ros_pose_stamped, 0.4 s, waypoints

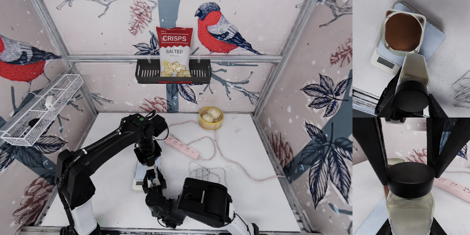R 263 89 84, 96 26 -7, 26 -96 3, 43. L 274 92 154, -2 0 -100, 52 -85 -1, 41. Camera -88 -37 802, 70 2 -71, 2 -100 -1
right_pose: {position: {x: 0.2627, y: 0.0887, z: 0.0841}, orientation: {x: -0.722, y: -0.108, z: -0.679, w: 0.077}}
right_gripper: {position: 0.0428}
left_pose: {position: {x: 0.2742, y: 0.0925, z: 0.1544}, orientation: {x: -0.962, y: -0.272, z: 0.008, w: 0.002}}
left_gripper: {position: 0.0413}

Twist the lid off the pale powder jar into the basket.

right_pose: {position: {x: 0.2627, y: 0.0887, z: 0.0841}, orientation: {x: -0.721, y: -0.105, z: -0.680, w: 0.082}}
right_gripper: {position: 0.0000}
left_pose: {position: {x: 0.2735, y: 0.0942, z: 0.1595}, orientation: {x: -0.785, y: -0.620, z: 0.004, w: 0.005}}
left_gripper: {position: 0.0000}
